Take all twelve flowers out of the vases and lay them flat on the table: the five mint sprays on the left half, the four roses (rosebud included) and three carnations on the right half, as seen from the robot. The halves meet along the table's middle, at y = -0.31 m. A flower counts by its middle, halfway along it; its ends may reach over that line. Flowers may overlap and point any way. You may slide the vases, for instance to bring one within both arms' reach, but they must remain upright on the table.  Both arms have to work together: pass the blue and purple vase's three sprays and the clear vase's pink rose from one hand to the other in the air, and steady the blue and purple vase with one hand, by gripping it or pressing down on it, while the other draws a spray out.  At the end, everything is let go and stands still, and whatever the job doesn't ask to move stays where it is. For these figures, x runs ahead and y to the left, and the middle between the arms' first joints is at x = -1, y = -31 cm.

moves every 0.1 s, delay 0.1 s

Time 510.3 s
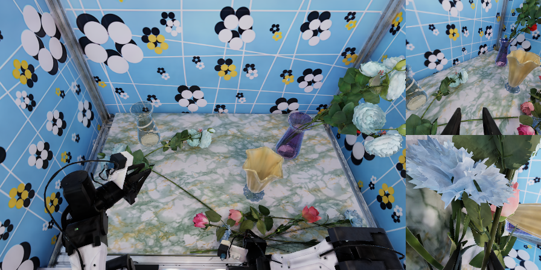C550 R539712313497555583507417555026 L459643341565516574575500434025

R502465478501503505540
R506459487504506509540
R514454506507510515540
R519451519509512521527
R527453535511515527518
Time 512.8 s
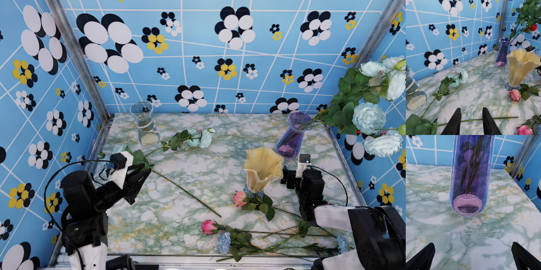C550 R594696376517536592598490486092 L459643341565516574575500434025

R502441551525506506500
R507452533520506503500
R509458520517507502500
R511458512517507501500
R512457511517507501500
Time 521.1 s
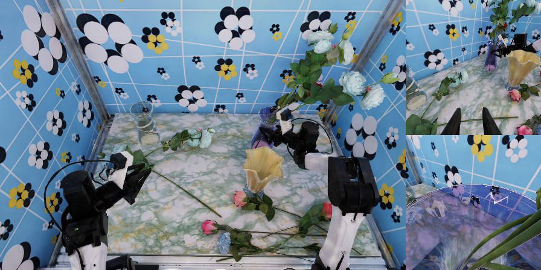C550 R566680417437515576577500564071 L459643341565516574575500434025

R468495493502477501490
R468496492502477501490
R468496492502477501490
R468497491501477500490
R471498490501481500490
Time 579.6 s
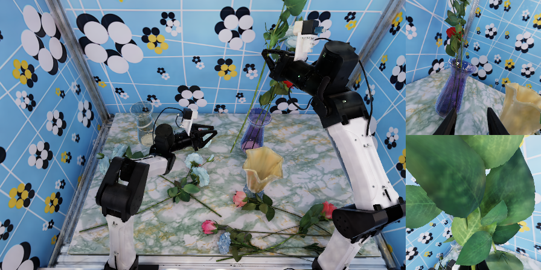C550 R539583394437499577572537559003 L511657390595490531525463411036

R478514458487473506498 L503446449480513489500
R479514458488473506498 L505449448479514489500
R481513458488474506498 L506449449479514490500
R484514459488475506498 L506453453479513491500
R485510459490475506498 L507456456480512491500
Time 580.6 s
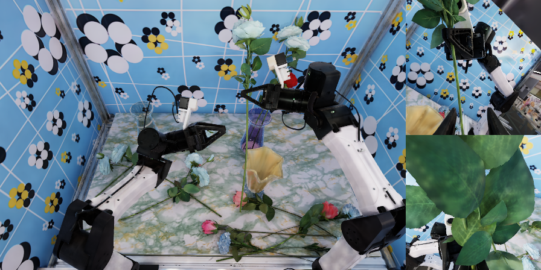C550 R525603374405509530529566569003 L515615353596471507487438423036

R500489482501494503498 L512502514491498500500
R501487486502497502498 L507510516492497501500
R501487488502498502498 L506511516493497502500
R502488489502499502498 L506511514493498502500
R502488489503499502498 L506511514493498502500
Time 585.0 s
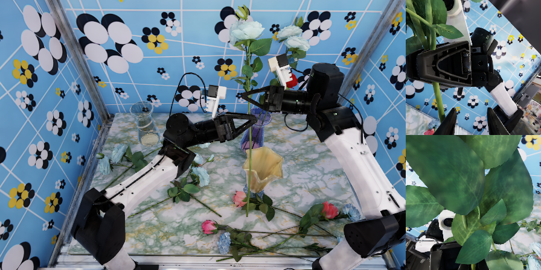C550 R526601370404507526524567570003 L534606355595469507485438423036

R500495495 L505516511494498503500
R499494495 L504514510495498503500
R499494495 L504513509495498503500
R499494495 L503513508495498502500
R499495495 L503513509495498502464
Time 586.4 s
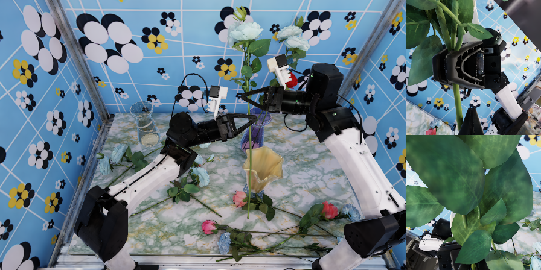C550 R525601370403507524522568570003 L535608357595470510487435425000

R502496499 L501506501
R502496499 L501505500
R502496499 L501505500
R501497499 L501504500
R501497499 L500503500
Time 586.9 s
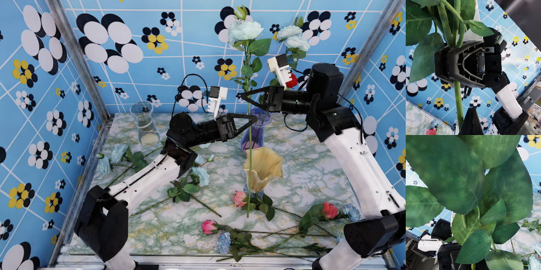C550 R525601370403507525523567571003 L535609357595470510487435425000

R501498499 L501503500
R501498499 L501503499
R500497499 L501502499
R500498498 L500502500
R500498498
R500498499 L500502500499500501536
R500498499 L501502499499500501536
R499498497 L501504501498500502525
R496497493499497501498 L503510506495499503500
R496497493500497501498 L502510506495499503500
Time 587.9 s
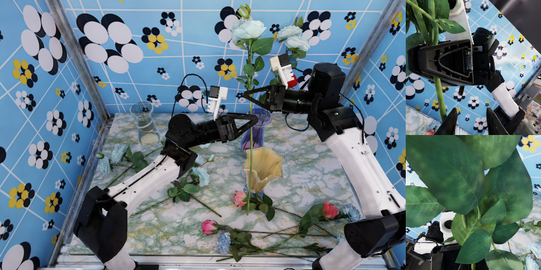C550 R527601371404507528526567570003 L535607355594468507485438423035

R496497493500497501498 L502510506495499503500
R496498494 L496512506496499503500
R496498494 L489514505495499503500
R496498494 L478518504495499503500
R498498495 L470521504495499503500
R501498498 L469521506494499503500
R502500499 L470517508494498502500
R503506509501503498498 L477498498
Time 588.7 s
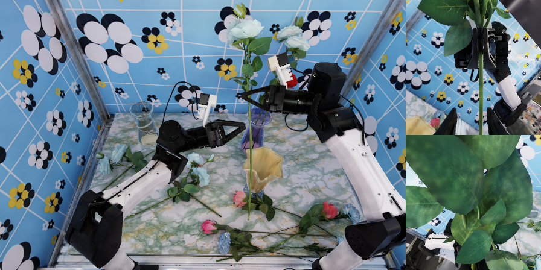C550 R524597365402504521518567572003 L527618358596475511490431429035

R504520526498507496498 L480473485509502495500
R502529533494508495498 L485462481513502493500
R501530531493507495498 L487459481514501492500
R502524524494507496498 L488457481514501492500
R503513514497505498498 L488456481515501492500
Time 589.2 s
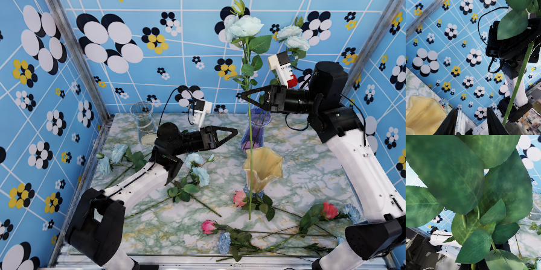C550 R524598366402505521519566573003 L524626360597480513493424436035

R503503503 L488455481515500492500
L488455482515500492500
R501499497 L489458483514500492500
R501497497 L492466487512500493500
R501495496 L496478493508500495500
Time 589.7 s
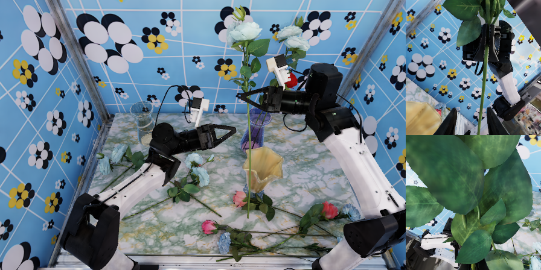C550 R525601370403507524523568570003 L522619357596475511490429430035

R501495496 L499489498504500498500
R501495496 L500497500
R501495497
R500495497 L501502501
R500496499 L500502501
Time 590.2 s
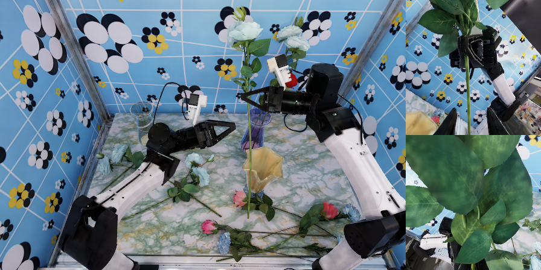C550 R525601369403507524523567570003 L521614355595471509487434426035

R500498499 L501502501
L501502501
L500502501
L500502501
hold
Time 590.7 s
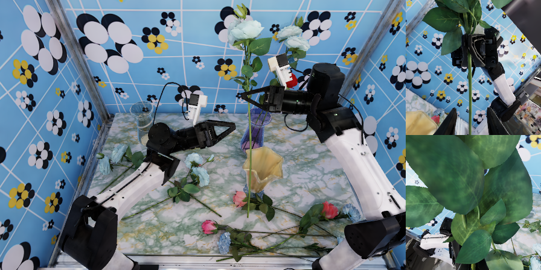C550 R525600369403506525522566571003 L521614355595472509487433427035

hold
hold
hold
L508498502
L515496503
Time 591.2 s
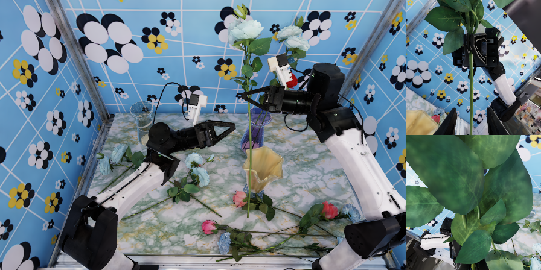C550 R525600369403506525522567571003 L521615356596472510488433427035

L523495505
L529499508499498500500
L531505511497497501500
L530506513497497501500
L526505512497497501500
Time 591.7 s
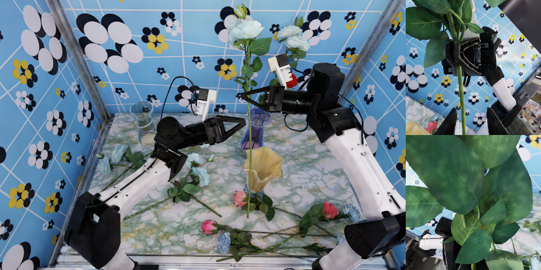C550 R525600369403506525522567571003 L528610355595471508486435425035

L522505511497497501500
L517507509497497501500
L514508508498498501500
L511509508498498501500
L509510507
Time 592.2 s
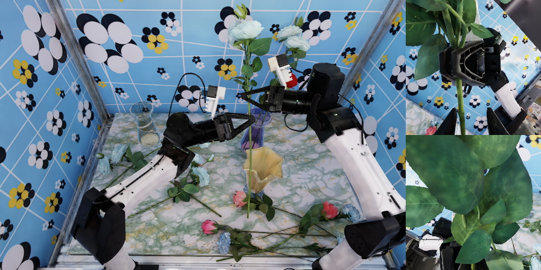C550 R525600369403506525522567571003 L533608357595471509488435425035

L508509506
L508509505
L508509505
L507508504
L503504503
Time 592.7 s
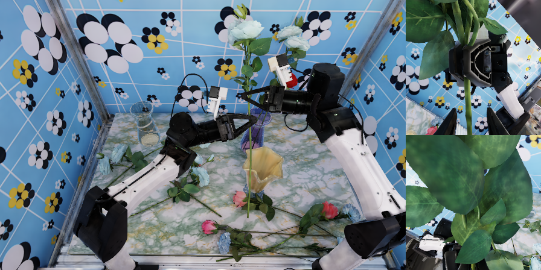C550 R525600369403506525522567571003 L535610358595472511489434426035

hold
hold
hold
hold
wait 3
L500499499500500500464
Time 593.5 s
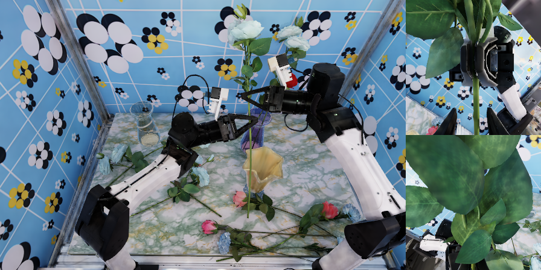C550 R525600369403506524522567571003 L536611359595472511489433426035

L500499499500500500464
L500499499500500500485
hold
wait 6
R500500500499500500532
R500500500499500500532
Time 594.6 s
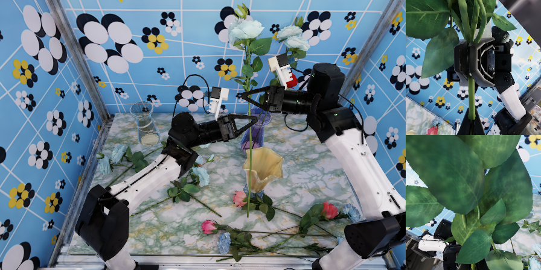C550 R525600369403506525523566571008 L536611358595472511489433426002

R500500500500500500522
L499498498
L499497498
L499497498
R508499499 L499497498
R516499498 L499497498
R529498494 L499498498
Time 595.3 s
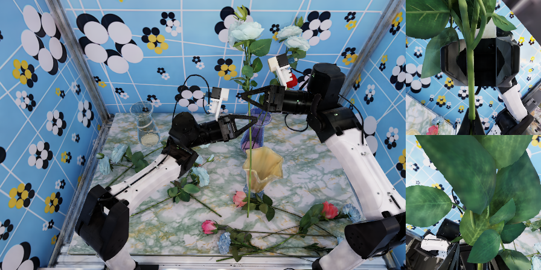C550 R526600369403506524522567571033 L536611359596473512490432427002

R539499491 L499498498
R540502490500500499500 L496503499498498500499
R537505489 L493510500494495502499
R529515503500504498500 L488520501489489504499
R525524517502509497500 L484526503485485505499
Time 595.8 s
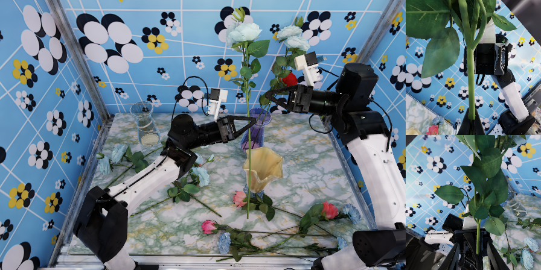C550 R541596366404505528525565572033 L535612358595473515492431428002

R524535535505518496500 L482533505482482506499
R526539550509525495500 L481538508480481508499
R530539558513531493500 L481543510478480509499
R533535562516534493500 L479546510478479509499
R536532562519536492500 L478549508477479509499
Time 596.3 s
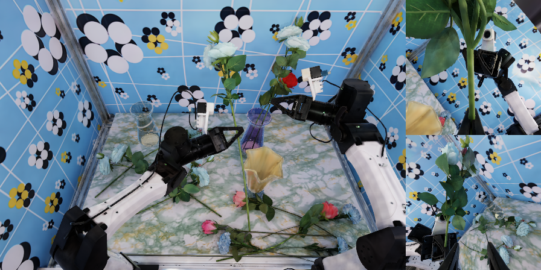C550 R550612377413509549543562565033 L527622358591484538510419442002

R538530561520537492500 L477550507477479509499
R540528559520538492500 L475551506476478509499
R541527558520538492500 L474551505476478509499
R541530558519538493500 L472553504476478509499
R541535558518537493500 L470555503476478509499
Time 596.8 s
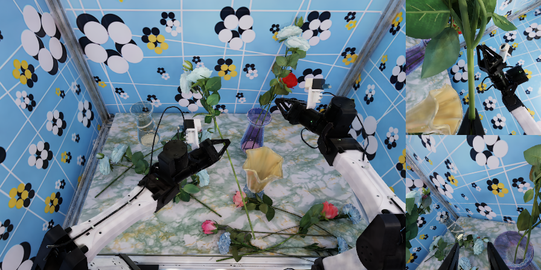C550 R563627396441505581573546550033 L518636358579504561530410467002

R535535554515534494500 L469557501476478509499
R530529549514531494500 L468557499476477509499
R520513543512522496500 L467557497477477509499
R511502538510515497500 L466557496477477510499
R506495527508509498500 L464558495477476510499
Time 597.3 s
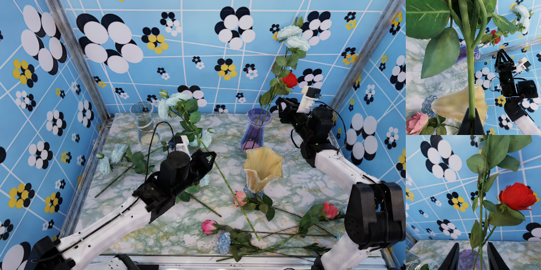C550 R574641414472499596589536527033 L507651357561527575543410498002

R502490516507506499500 L463558494477476510499
R501493508505504499500 L461560492478476510499
R499498506503503499500 L459560491478476510499
R499500506502502499500 L459560490478476511499
R498500506502502499500 L459559489478476511499
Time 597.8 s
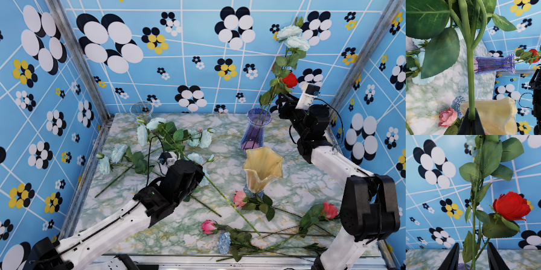C550 R575639418477495597591534523033 L496668355537550579548417529002

R498501506 L458561488478475511499
R499504505 L457565486478475512499
R500504503 L456568484478475513499
R501502501 L455568483478475513499
L459568483481478512499
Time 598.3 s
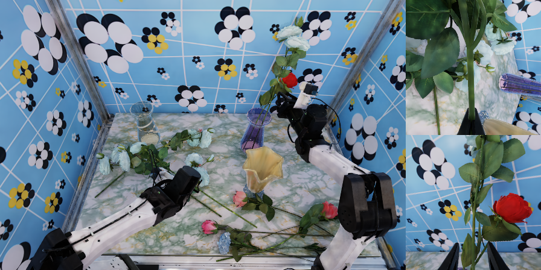C550 R575640419478494597592533522033 L485686352512569572544432558002

L461568484483479511499
L470563487488485509499
L478556492493489507499
L485541496497493504499
L489530499500494503499
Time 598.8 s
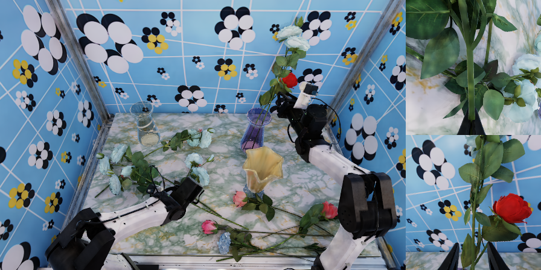C550 R575640419479493597592533522033 L476708347495580560540447575002

L491517501500495502525
L491512500500495503525
L489509497499496504518
L487510495498496505500
L487512494496496505500
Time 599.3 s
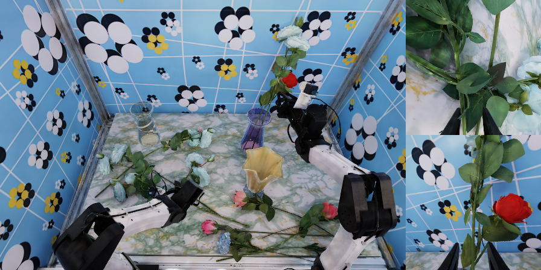C550 R575640419479493597592533522033 L477711349496578562538444574026

L486512493496496505500
L487511493496497505500
L489508494497497504500
L493505496498498503500
L497503498
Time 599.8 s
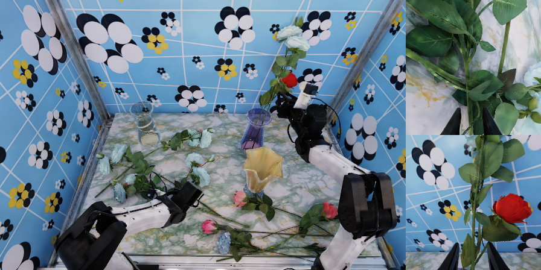C550 R575640419479493597592533522033 L474714348491579560537447576026

L499501499
hold
hold
hold
L502499501
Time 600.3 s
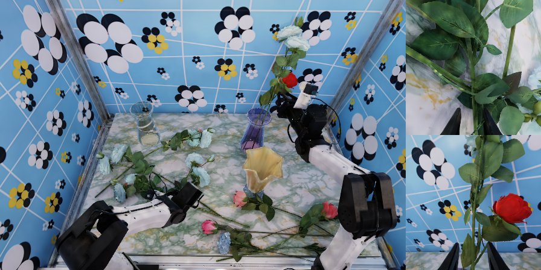C550 R575640419479493597592533522034 L474715347489580559537448577026

L502499501
L502499501
L502499501
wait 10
L502487494
L503476487
L504465481500501500540
L503459479501502500540
L505464488503506503540
L507471498504510506527
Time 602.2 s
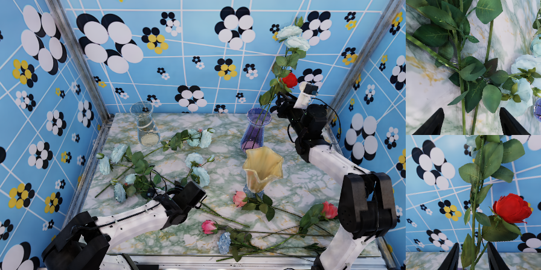C550 R575640419479493597592533522034 L478703344494578562537444574069

L516477515508517509518
L525477527512523511505
L534478538516528512500
L540477546519530511500
L543475549521531510500
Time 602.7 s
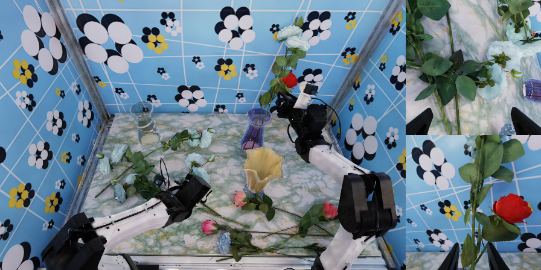C550 R575640419479493597592533522034 L486696351502571571557441558092

L545473551522532509500
L548471550523533508500
L549470548525534508500
L549470546526534507500
L549470544527534507500
